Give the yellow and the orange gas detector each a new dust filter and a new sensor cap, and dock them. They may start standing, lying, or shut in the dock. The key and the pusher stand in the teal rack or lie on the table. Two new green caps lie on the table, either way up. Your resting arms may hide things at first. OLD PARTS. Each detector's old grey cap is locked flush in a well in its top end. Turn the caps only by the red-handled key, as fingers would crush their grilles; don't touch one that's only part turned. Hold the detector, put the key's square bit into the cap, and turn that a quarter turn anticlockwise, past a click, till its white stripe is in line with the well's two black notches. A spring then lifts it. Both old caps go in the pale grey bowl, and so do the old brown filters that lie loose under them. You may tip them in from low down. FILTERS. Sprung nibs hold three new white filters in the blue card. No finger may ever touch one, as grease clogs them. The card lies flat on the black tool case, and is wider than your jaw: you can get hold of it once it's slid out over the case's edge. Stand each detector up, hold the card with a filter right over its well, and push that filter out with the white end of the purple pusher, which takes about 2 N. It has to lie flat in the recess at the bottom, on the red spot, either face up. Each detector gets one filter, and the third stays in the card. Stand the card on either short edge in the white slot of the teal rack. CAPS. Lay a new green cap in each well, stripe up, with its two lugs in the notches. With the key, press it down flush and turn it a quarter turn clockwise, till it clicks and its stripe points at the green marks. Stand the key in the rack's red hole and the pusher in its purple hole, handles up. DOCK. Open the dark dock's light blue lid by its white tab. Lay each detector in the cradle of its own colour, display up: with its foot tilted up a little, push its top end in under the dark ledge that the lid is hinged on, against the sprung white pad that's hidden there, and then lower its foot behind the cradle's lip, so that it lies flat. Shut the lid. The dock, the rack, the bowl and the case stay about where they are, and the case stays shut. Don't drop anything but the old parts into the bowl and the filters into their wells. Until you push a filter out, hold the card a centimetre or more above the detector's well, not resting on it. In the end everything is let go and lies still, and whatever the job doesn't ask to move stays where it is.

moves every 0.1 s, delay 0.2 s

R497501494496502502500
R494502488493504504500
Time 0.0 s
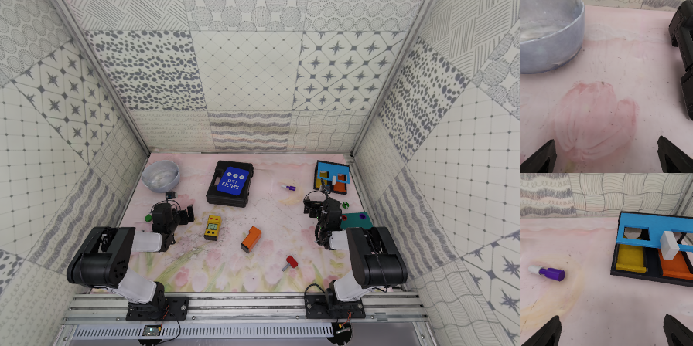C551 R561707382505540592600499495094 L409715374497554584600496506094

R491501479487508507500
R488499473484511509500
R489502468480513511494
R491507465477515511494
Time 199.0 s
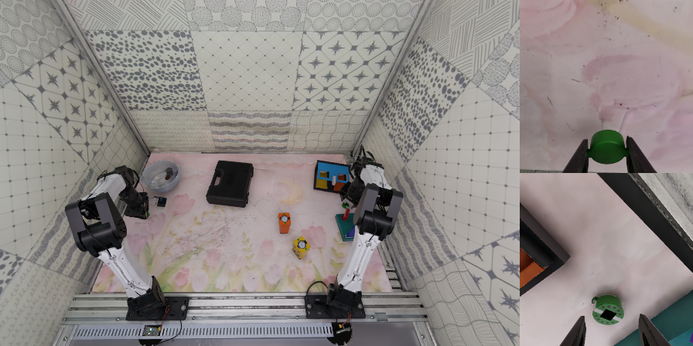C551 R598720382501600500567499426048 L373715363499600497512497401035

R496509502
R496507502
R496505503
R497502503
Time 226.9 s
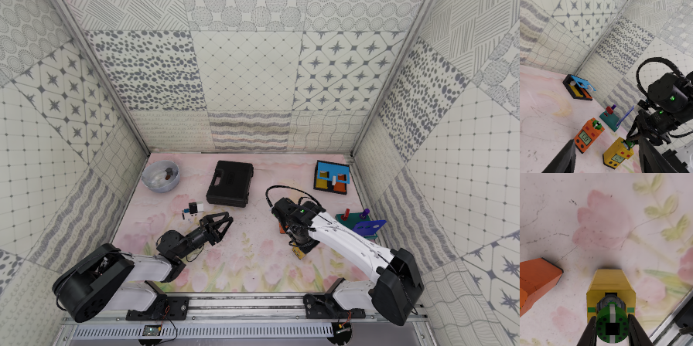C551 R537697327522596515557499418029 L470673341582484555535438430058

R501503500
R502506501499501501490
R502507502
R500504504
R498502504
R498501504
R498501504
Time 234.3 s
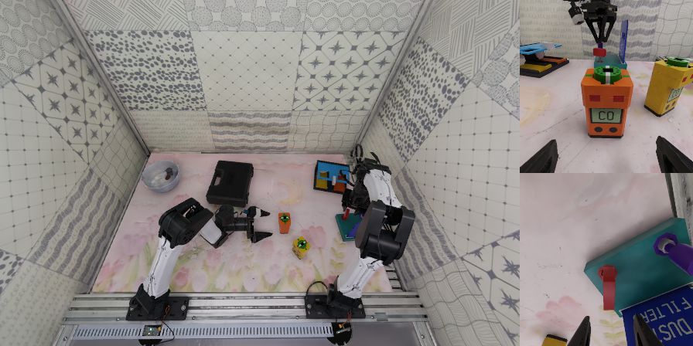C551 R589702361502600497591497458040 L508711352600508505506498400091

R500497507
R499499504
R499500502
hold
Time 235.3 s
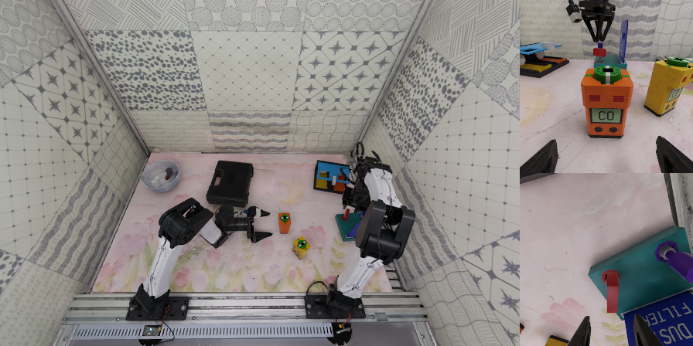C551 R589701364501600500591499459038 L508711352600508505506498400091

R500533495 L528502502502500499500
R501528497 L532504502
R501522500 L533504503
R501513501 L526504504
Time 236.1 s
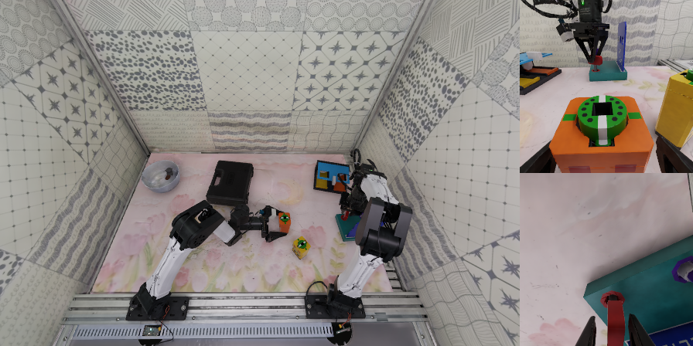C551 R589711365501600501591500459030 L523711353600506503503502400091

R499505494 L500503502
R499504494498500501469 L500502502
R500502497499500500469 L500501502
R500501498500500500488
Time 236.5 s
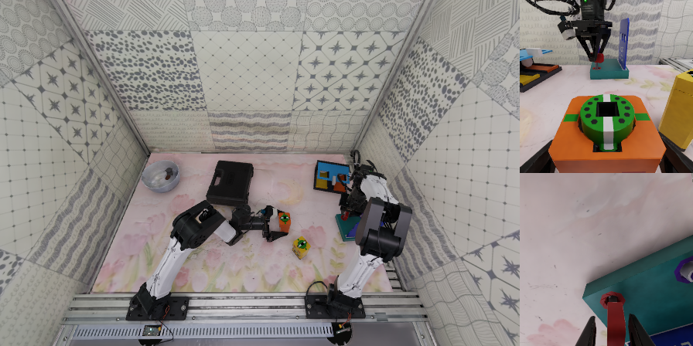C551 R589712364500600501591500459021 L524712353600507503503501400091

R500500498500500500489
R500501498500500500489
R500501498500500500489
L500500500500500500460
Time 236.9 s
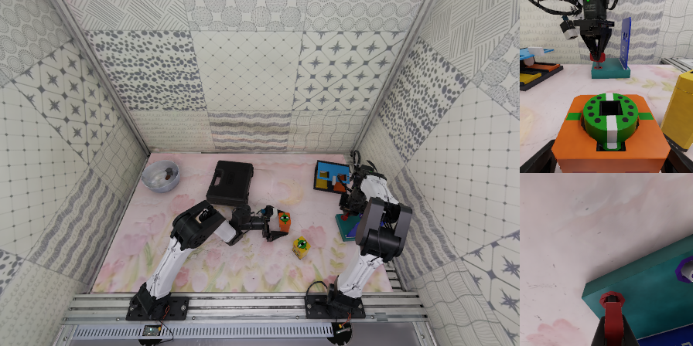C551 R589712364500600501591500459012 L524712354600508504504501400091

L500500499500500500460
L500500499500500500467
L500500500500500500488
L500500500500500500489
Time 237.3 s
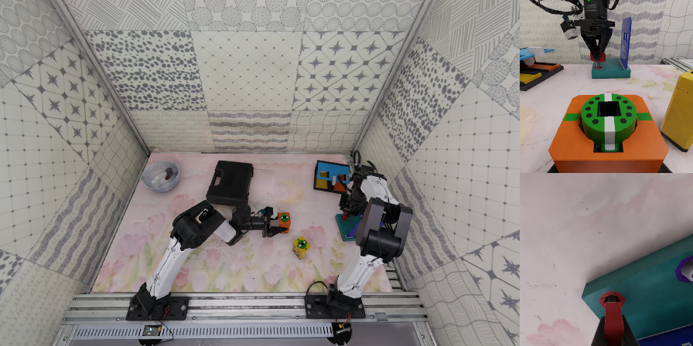C551 R589712364500600501591501459012 L524712354600508504504501400052

L500500499500500500489
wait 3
R500494499
R500488499
R496473499499499500490 L500495500500499500490
R493459498499497500490 L500490500
R493459500 L500490500500498500490
R481464498501493499490 L500484500500493500490
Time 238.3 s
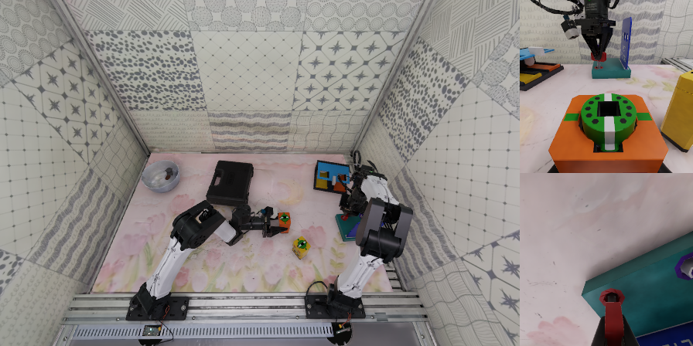C551 R589711363499600500591501459011 L524712354600508505505501400052

R469470496502488499490 L499479500500487500490
R459471498503484499490 L499479501500482499490
R458472497503483499490 L499479504501478498490
R459474496503483499490 L498479508502476497490
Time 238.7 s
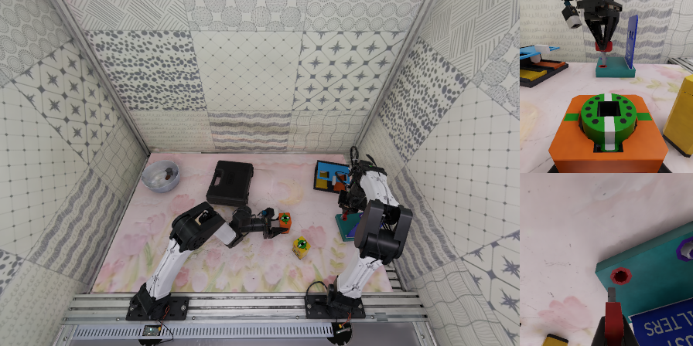C551 R584704362499600498594501465011 L524712353599510512512500401052

R460476496503484499490 L497480509502474496490
R459476495503484499490 L496487510502477496490
R459475496503484499490 L495494511502481496490
R460475496503484499490 L494498511501486496490
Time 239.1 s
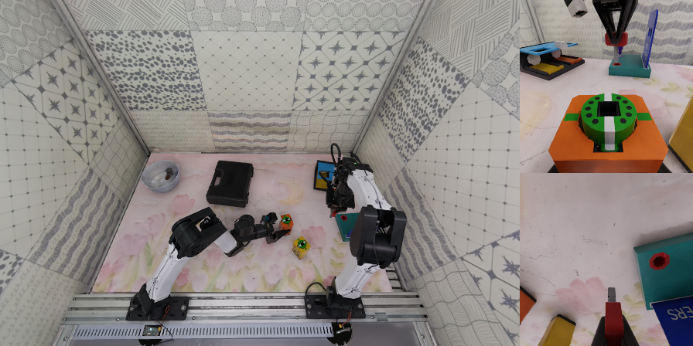C551 R570700360499600497599501483011 L525712352594512531531502405052

R460475496504484499490 L493503510501491496490
R460472498505484499490 L494502508500494496490
R460470500506484499490 L494502506500496497490
R460469501506484500490 L495502506499496499490
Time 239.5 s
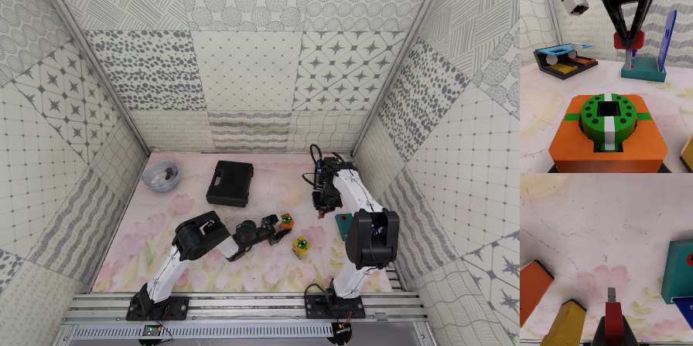C551 R557698357499600495600501500011 L525712353590509542541504409052

R461470500506484500490 L495502505499497499490
R461471498505484500490 L496502505
R461473498505484500490 L496502504
R473478500504489500490 L496502503
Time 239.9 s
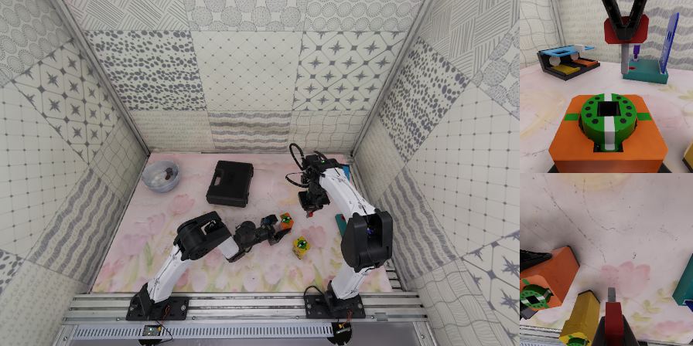C551 R544693356500600496598501518011 L525712353590508543543503410052

R477481500503490500490 L497502502
R479484501502492499490 L498502501
R478485501502491499490 L498502501
R478486501503492500490 L499502500
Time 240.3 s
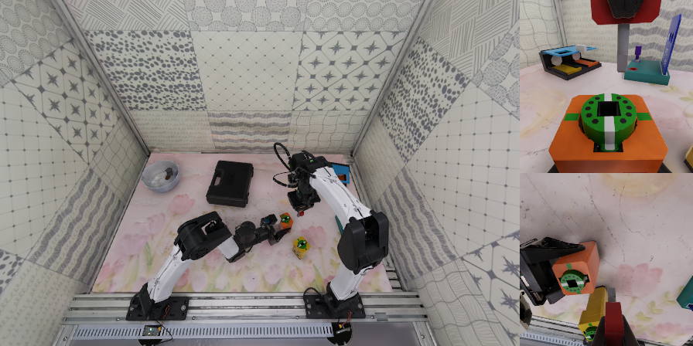C551 R535689355499600498595501530011 L525712354590507544544502410052

R483488501503493500490 L499502500
R486489502503494500490 L499502500
R486491503503495500490 L499502500
R486491503503495500490
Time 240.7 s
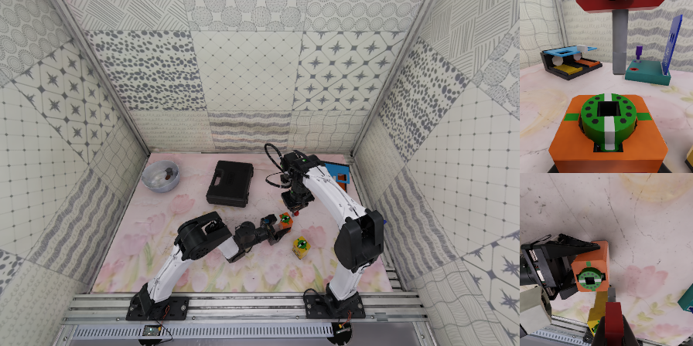C551 R529687354500600498593501537011 L525712354589507544544502410052

R486491503503495500490
R486490504503495500490
R488490504503495500490
R491491504503497500490
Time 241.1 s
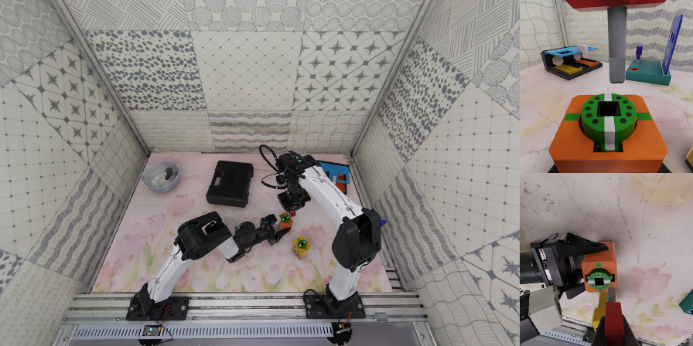C551 R526687353500600497591501541011 L525712354589507544544502410052

R494491504503498500490
R495491504504498500490
R495491505504498500490
R495491505504498500490
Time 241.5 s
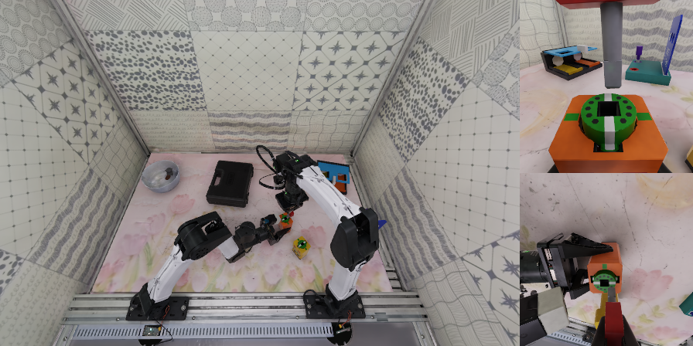C551 R525687353500600497590501543011 L525712354589507544544502410052

R496492504503499501490
R498495502
hold
hold
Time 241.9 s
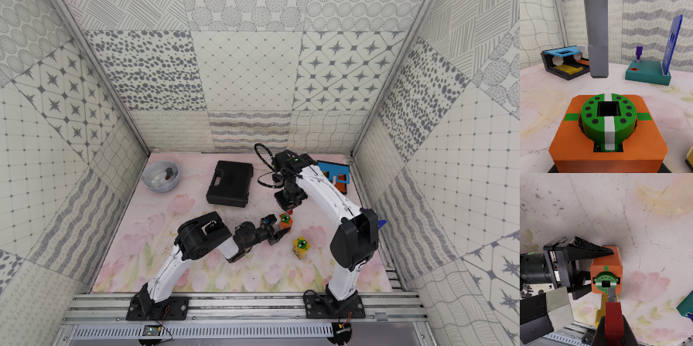C551 R523685354500600500590500544011 L525712354589507544544502410052

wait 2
R499502499
R498505498500499500490
R497507497
R497509496501498500490
R498511496
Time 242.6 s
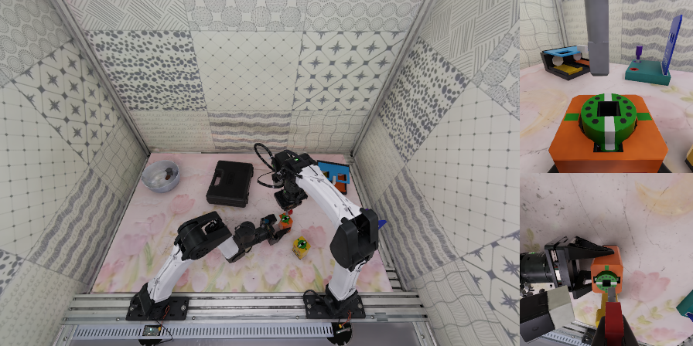C551 R523685354500600500590500544011 L524712354589507544544502410052

R498510497
R499504499
R499500500503500502490
R500498500
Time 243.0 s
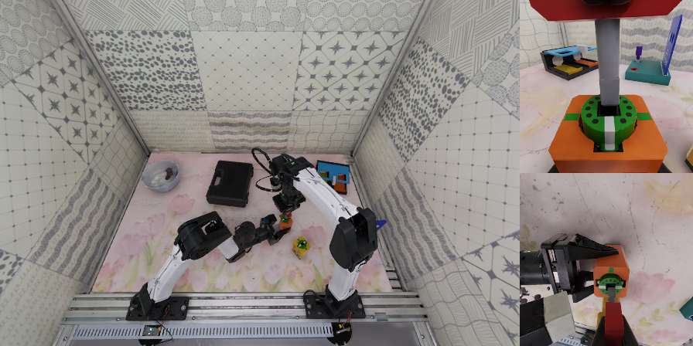C551 R522689353501600498589500546011 L524712354589507544544502410052

R500498499
R501497499
R501497498
R501497499
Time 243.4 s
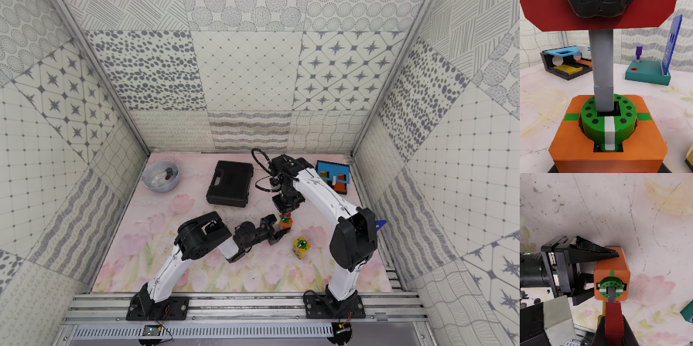C551 R522689353501600499589500546011 L524712354589507544544502410052

R500497499
hold
hold
hold
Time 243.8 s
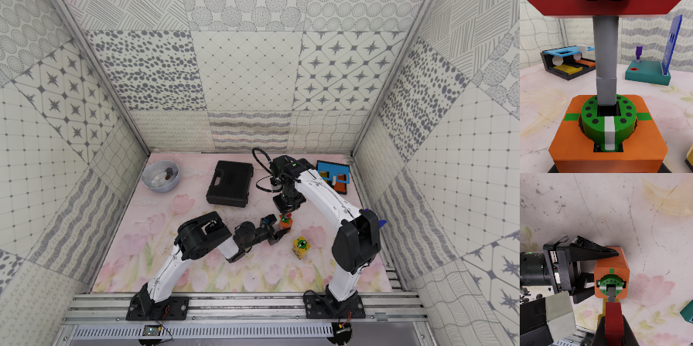C551 R522688353500600501589500546011 L524712354589507544544502410052

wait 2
R501501500
R502502501
R503505501
R502507501
R501509501
R501508502
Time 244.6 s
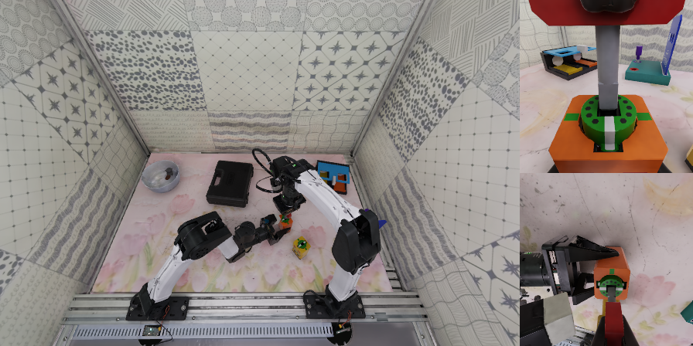C551 R522690352500600500589500546011 L524712354589507544544502410052

R501506502
R501506502
R501507502
R501508501
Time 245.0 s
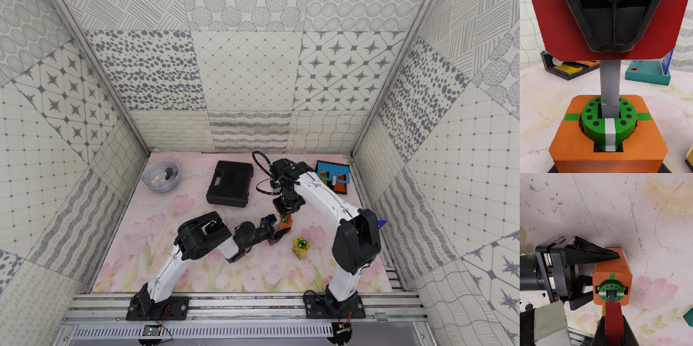C551 R522692352500600501589500546011 L524712354589507544544502410052

R501506502
R501504502
R501502502
R501502501
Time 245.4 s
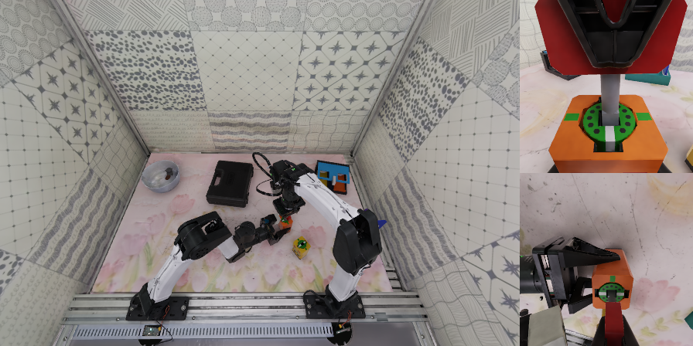C551 R522693352500600501589500546011 L524712354589507544544502410052

R502502501
R502502501
R502502501
R501502500
R501502500
R501502500
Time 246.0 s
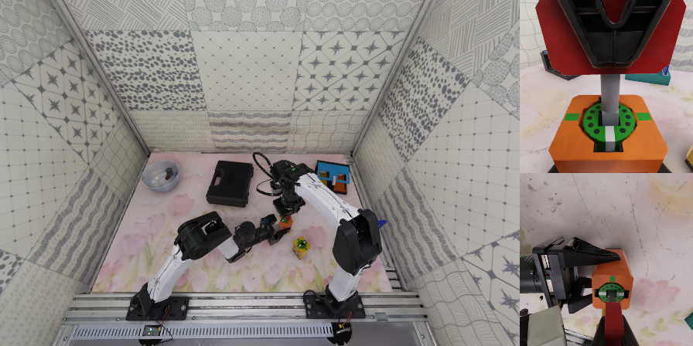C551 R522693352499600501588500547011 L524712354589507544544502410052

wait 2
R500501500499509499490
R500501500499518499490
R500501500499532499490
R500501501499543500490
R500501500499551500490
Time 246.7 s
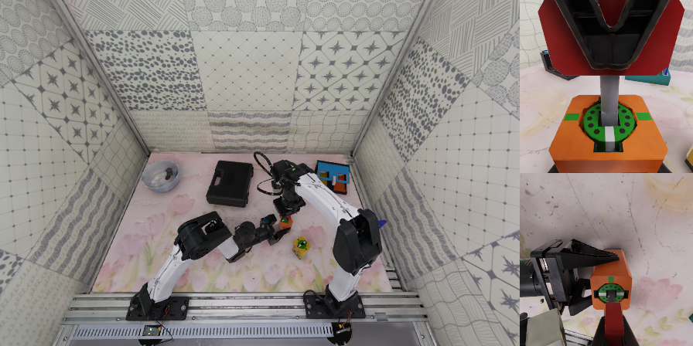C551 R523694352499600501592500539011 L524712354589507544544502410052

R500501500499555500490
R500501499499557500490
R500501499499557500490
R500501499499558499490
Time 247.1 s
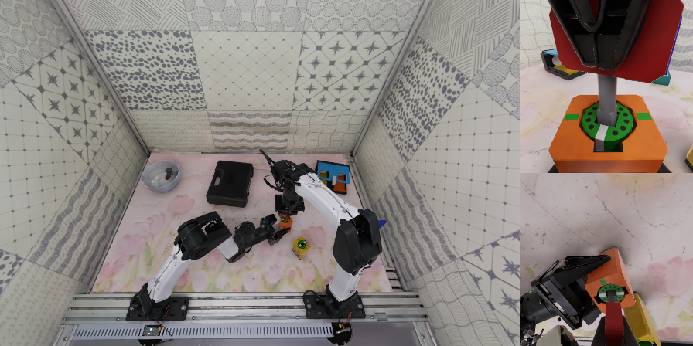C551 R523694353499600501600501496011 L524712354589507544544502410052

R501501499499558499490
R501501499499558499490
R501501499499558499490
R501501499499559499490
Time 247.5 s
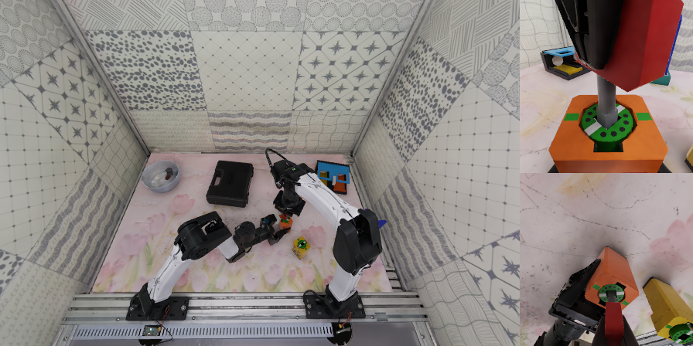C551 R522694353499600501584501446011 L524712354589507544544502410052

R501501499499559499490
R501501499499544499490
R501501499499528499490
R501501499499515499490
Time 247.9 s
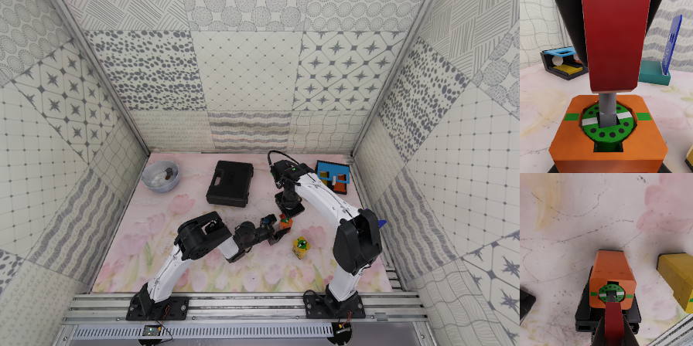C551 R522694353499600501546501411011 L524712354589507544544502410052

R501501499499508499490
R501501499499505499490
R501501499499504499490
R501501499499498499490
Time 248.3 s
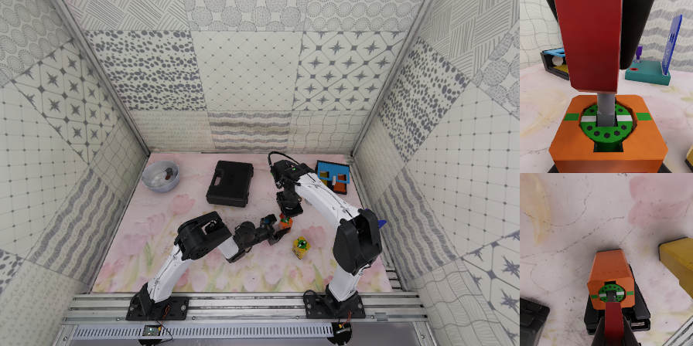C551 R522694353499600501531501405011 L524712354589507544544502410052

R501501499499492499490
R501501499499486499490
R501501499499483499490
R501501499499486499490
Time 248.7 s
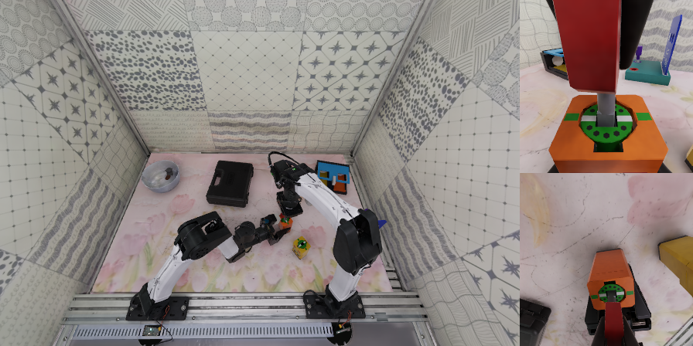C551 R522694353499600501531501405011 L524712354589507544544502410052

R501501499499490499490
R501496499499493499490
R500492499499495499490
R500485499499497499490
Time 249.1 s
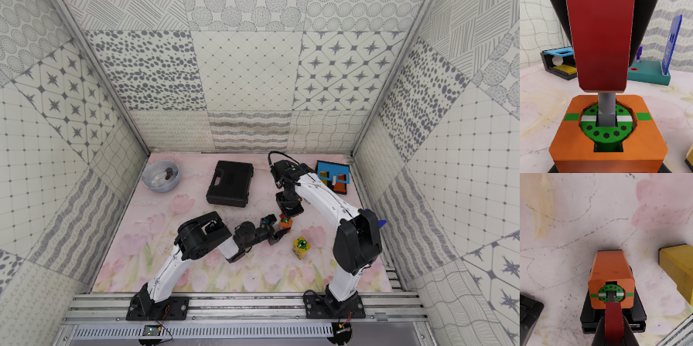C551 R523694353499600501540501408011 L524712354589507544544502410052

R501481499
R501484499
R501490498
R501495498
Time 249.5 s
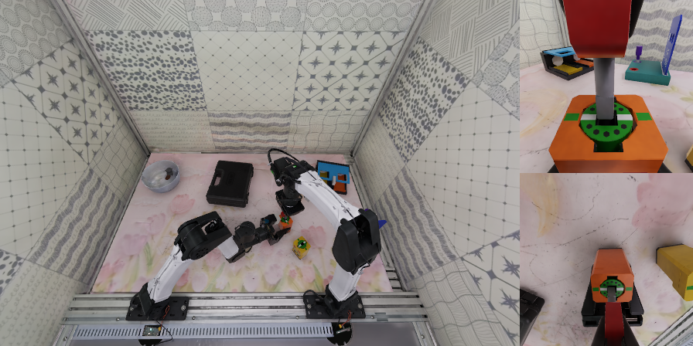C551 R522690353499600500542501409011 L524712354589507544544502410052

R501496499
R500496500
R500496501
R499497501
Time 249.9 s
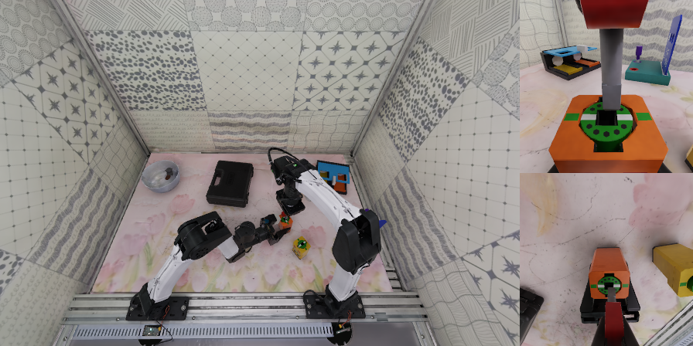C551 R523689352500600499542499409011 L524712354589507544544502410052

hold
hold
hold
hold
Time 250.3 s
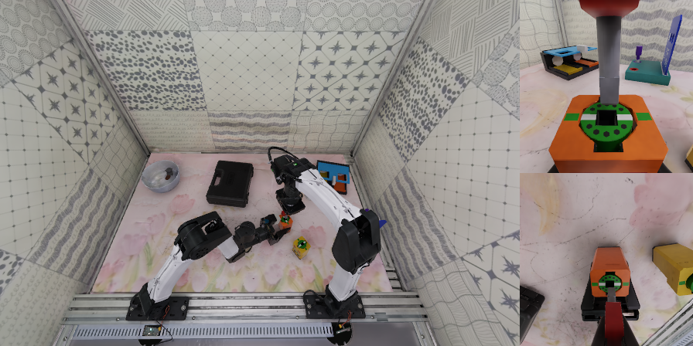C551 R523688353500600499543500410011 L524712354589507544544502410052

R507496500501502500490
R515493499501505500490
R527489497501510500490
R536485494501513500490
R541483491501515500490 L500491500
R543485487501516500490 L500482500
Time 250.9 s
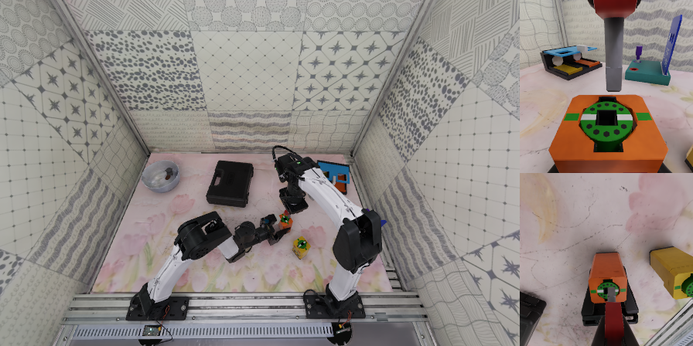C551 R527688354500600499538499408011 L524712354589507544544502410052

R543491486500516500490 L495470500495496500490
R543496486500517500490 L490459500491491499490
R542498488500517500490 L486458502487486497490
R541500489501517500490 L485457504485482493490
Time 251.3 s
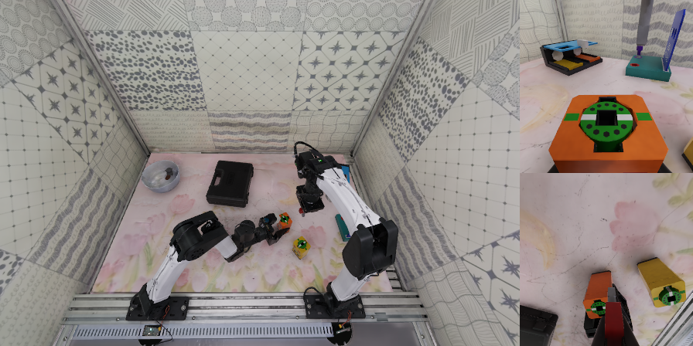C551 R541684352500600500523500403011 L522712353588514545545501411052

R540503489501516500490 L486459505484480489490
R539506489501516500490 L487461505484478487490
R538509492502515500490 L486463506484477487490
R537512494503514500490 L485465507484477487490
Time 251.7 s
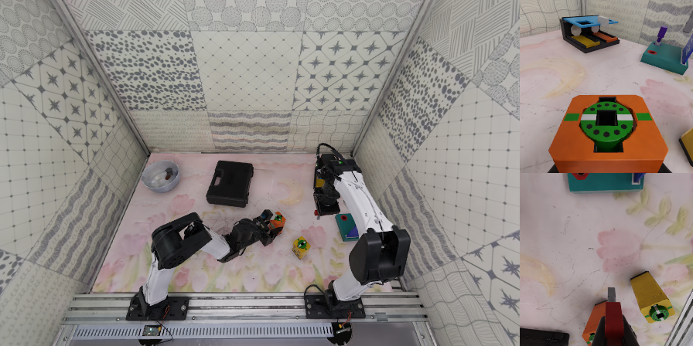C551 R555685350500600497504497400011 L515711353578531554559490420052

R523508497504509500490 L484466508484476487490
R511503499504504500490 L484468507484476487490
R502499502505500500490 L485469507484476487490
R499498501505500500490 L485470506484476487490
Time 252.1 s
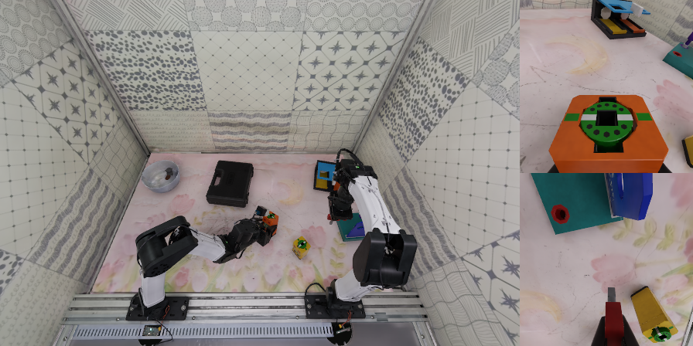C551 R566689347500600496489496401011 L508711353565543562574478437052

R499498500504500500490 L486471506484476488490
R499498499503500500490 L487472506484475488490
R499498499 L488473506484475489490
L487473506484475489490
